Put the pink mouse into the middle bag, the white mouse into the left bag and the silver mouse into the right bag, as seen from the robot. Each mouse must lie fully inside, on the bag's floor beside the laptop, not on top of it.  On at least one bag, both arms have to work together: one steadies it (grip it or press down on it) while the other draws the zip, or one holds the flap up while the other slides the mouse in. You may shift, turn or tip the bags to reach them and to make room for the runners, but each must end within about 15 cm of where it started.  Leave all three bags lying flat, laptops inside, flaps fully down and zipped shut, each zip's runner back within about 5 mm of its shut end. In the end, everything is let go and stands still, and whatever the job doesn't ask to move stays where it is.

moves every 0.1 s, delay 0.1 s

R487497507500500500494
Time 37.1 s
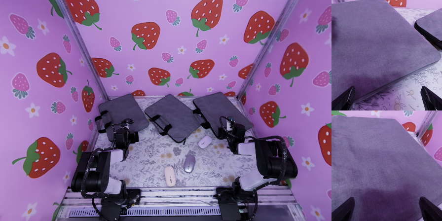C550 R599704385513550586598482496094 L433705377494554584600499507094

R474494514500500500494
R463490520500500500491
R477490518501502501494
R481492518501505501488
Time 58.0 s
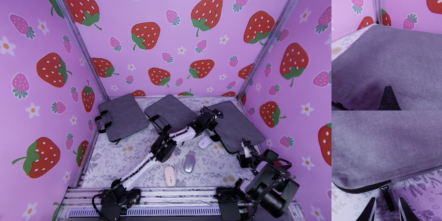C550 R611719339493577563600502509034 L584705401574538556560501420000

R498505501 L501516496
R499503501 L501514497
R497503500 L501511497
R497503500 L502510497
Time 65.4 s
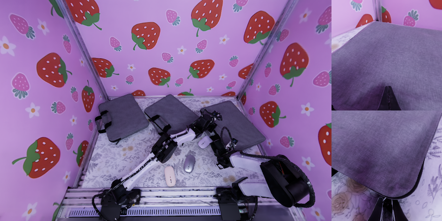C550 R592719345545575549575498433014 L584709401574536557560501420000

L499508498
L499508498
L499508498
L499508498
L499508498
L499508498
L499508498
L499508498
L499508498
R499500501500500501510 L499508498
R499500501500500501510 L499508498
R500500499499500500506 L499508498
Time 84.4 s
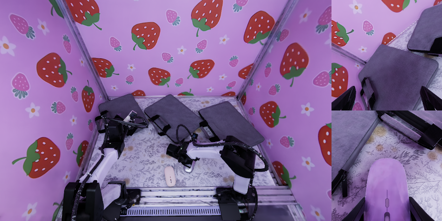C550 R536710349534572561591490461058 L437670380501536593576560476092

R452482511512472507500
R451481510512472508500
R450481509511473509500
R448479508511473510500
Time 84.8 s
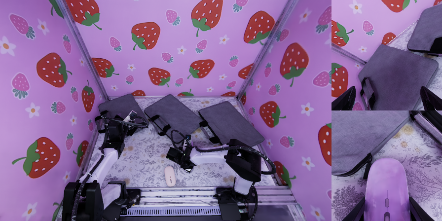C550 R527711348516572567599489488058 L437670380501536593576560476092

R446478508510473511500
R446477507510473511500
R446476507510473512500
R442473507510473514500
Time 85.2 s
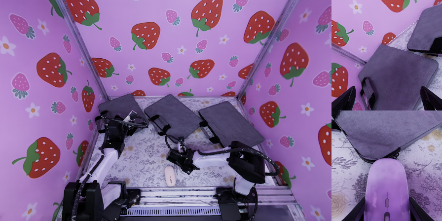C550 R519714346499575567598487515058 L437670380501536593576560476092

R439470507510473516500
R439468507510473516500
R441468506510473516500
R443470505510473515500
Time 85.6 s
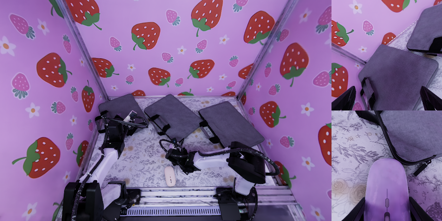C550 R507714344478576562590492542058 L437670380501536593576560476092

R445471504509473514500
R446472503508473514500
R452480505508478513500
R456485508508482513500
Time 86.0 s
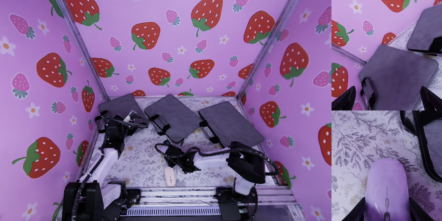C550 R498714341460576551575496566058 L437670380501536593576560476092

R463491510509489513500
R468492513509494514500
R473491514509498514500
R479489513508500513500
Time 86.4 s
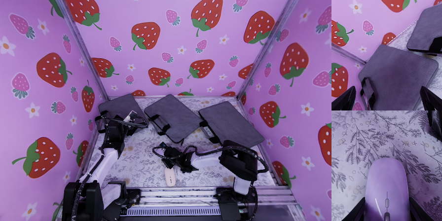C550 R492718341453574547568497573058 L437670380501536593576560476092

R484492511507501511500
R487494511507502509500
R488496510506502508500
R490498510506502508500
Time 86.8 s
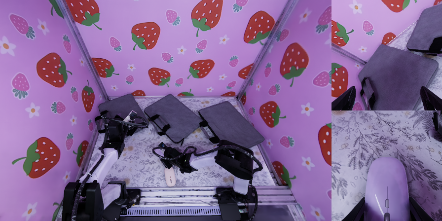C550 R490719342450572548568498574058 L437670380501536593576560476092

R492497509505502507500
R494500508505503506500
R495503507504503505500
R496503507504503505500
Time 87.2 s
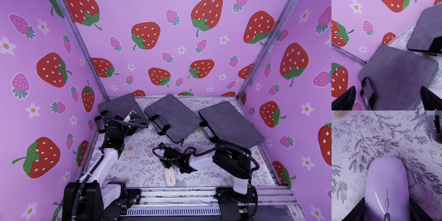C550 R489719342448570549567499574058 L437670380501536593576560476092

R497503506503503504500
R499503505503503503500
R499503505503503503500
R499504505502503502500
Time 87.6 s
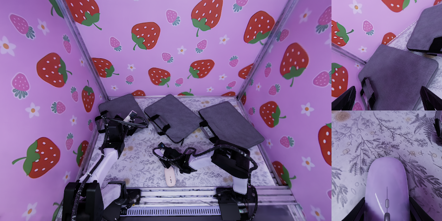C550 R488719343447568550568499574058 L437670380501536593576560476092

R500504505502503502500
R501503504502502502500
R501504503
R501503502
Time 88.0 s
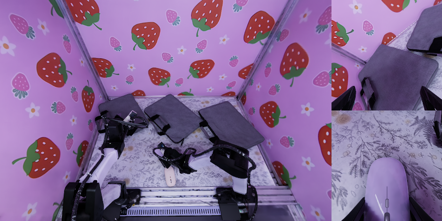C550 R488719343445566551568500573058 L437670380501536593576560476092

R502504502
R503504500
R503504500
R503504500
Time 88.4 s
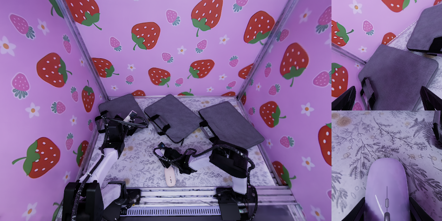C550 R487719344444565552568500573058 L437670380501536593576560476092

R503504500
R503504500
R503504500
R503504500499501498522
R503504500499501498522
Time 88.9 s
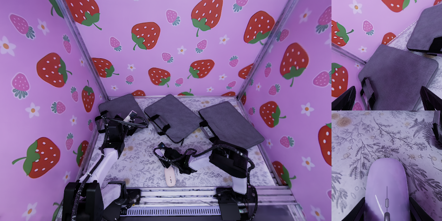C550 R487719344445565552568500573065 L437670380501536593576560476092

R503503500499501498515
R502503498
R501503498
R501503497
R502487498
R501471499
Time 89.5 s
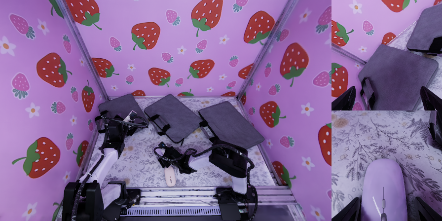C550 R488719344445565553570500572079 L437670380501536593576560476092

R502456499
R500443499
R497436500501505505500
R494432500500511507500
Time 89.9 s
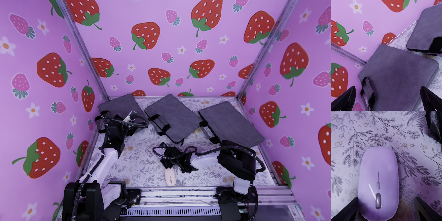C550 R494715342455575548569496572080 L437670380501536593576560476092

R498438497499517507500
R505445495497522506500
R512450494496525505500
R515451495496527505500
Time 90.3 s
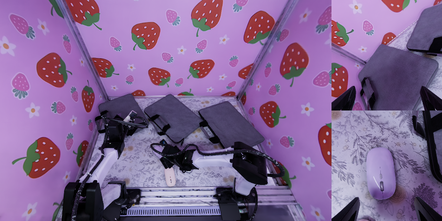C550 R497707337466581548579496561080 L437670380501536593576560476092

R514451495496528505500
R514453495497528505500
R515458494497528505500
R517463493497528505500
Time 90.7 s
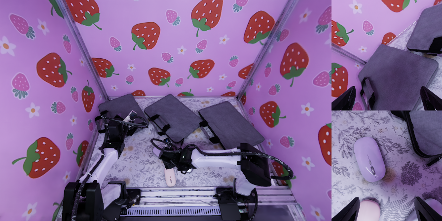C550 R504701333484587546591495541080 L437670380501536593576560476092

R518469492498528505500
R517473492500529506500
R516479491503529508500
R516485491506530509500
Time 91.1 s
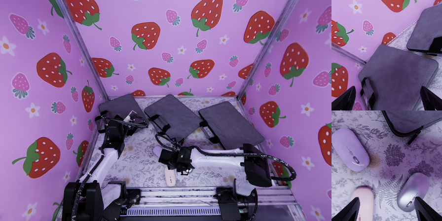C550 R513699327500591542598491518080 L437670380501536593576560476092

R515491491507530509500
R516496491508530509500
R517502492508529508500
R514503494508526508500
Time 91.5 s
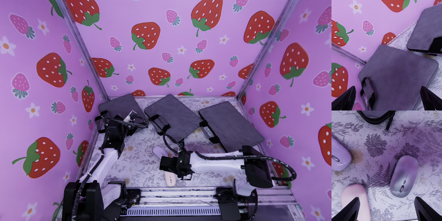C550 R520701322512590542599491491080 L437670380501536593576560476092

R508501497508522509500
R501496501508516509500
R498495502508513509505
R497495502508511509505
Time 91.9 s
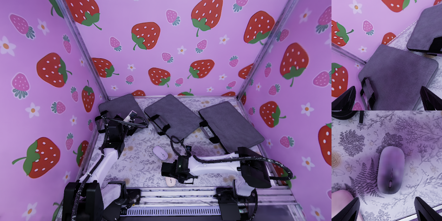C550 R525704319520589541596491474082 L437670380501536593576560476092

R498496502507510508500
R498495502507508508500
R497495502507508507500
R497496502506507507500
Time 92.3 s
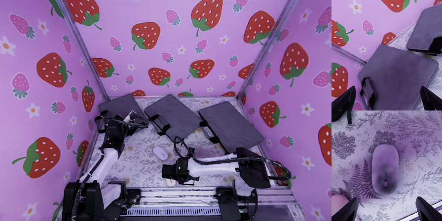C550 R527706318523588541593492465084 L437670380501536593576560476092

R496496502506507507500
R495495503506506507500
R492493503505504507500
R491492504505502507500
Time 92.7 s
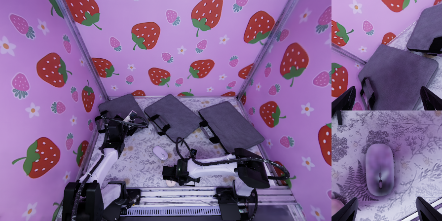C550 R529707317526588541591492460084 L437670380501536593576560476092

R490492505505501507500
R490492505505500507500
R490491505505500507500
R490492505504500507500
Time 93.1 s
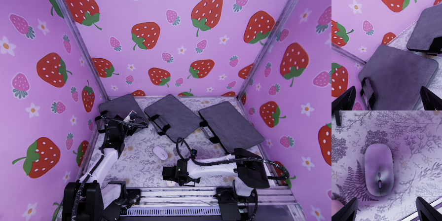C550 R529707317526588541591492459084 L437670380501536593576560476092

R491492505504500507500
R492493504503500506500
R494494503502500504500
R497497501
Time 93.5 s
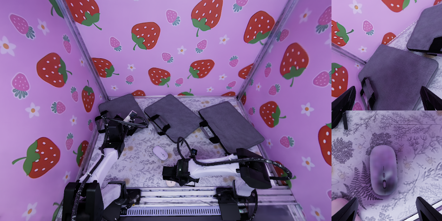C550 R527705318521587544591498459084 L437670380501536593576560476092

R498499500
R498499500
hold
hold
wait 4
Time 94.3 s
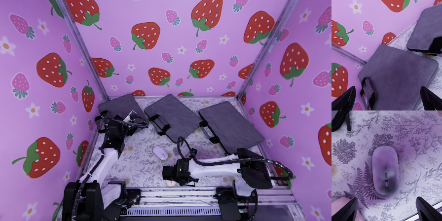C550 R526704318521587544591499459084 L437670380501536593576560476092

hold
R503509507500498500500
R506517514500497500500
R509524519500495500496
R511525521500495499500
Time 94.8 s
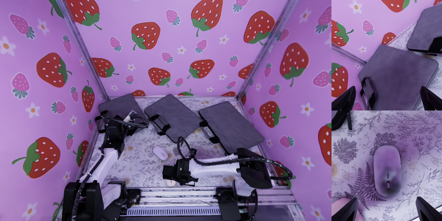C550 R527708320520588544592499460083 L437670380501536593576560476092

R505518517500495500500
R500516511501495501500
R500517507501496501500
R503518505
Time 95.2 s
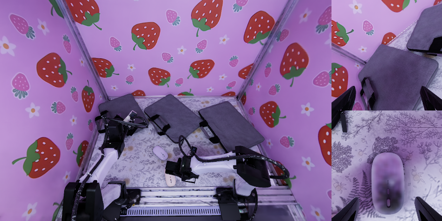C550 R528713324517588545593501463081 L437670380501536593576560476092

R504518504
R504517504
R505519503500499497500
R507518502500500496500
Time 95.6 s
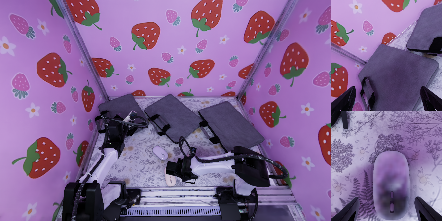C550 R527715324515588545593503464081 L437670380501536593576560476092

R507518502500500496500
R508517502500500496500
R508515502499500497500
R508512502499500497500
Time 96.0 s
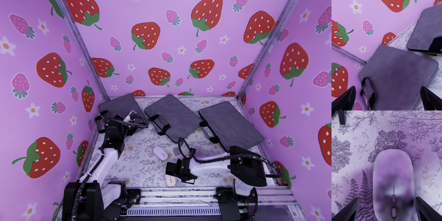C550 R527718325515588545593502464081 L437670380501536593576560476092

R508510502499500497500
R508510501499500496500
R509510500499499496500
R509510500499499496500
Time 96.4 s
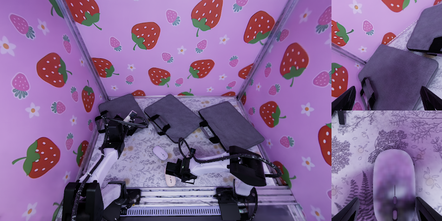C550 R527718325515588545593503464081 L437670380501536593576560476092

R508508500499500496500
R505505501
R502502500
R502502500
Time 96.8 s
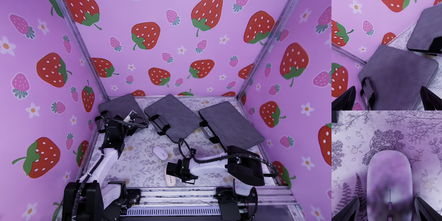C550 R529720325517587546593500464081 L437670380501536593576560476092

R501502499
R501502499
R501502498
R501502498
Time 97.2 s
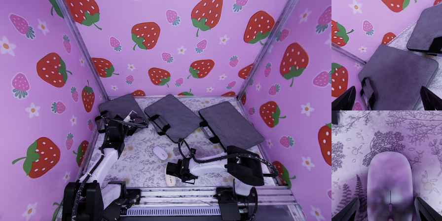C550 R529720326517587546593500464081 L437670380501536593576560476092

R501502498
R501502498
R501502498
R501502498
R501501498
R501499498
R501499497499500500494
R502499497499500500494
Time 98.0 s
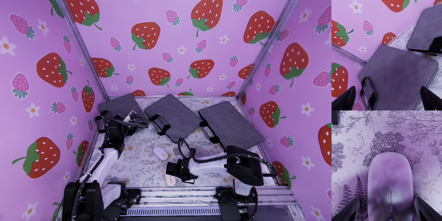C550 R529720326518587546593500464078 L437670380501536593576560476092

R502499497499500500488
R502499497499500500488
R502499497499499500488
R503499497499499499488
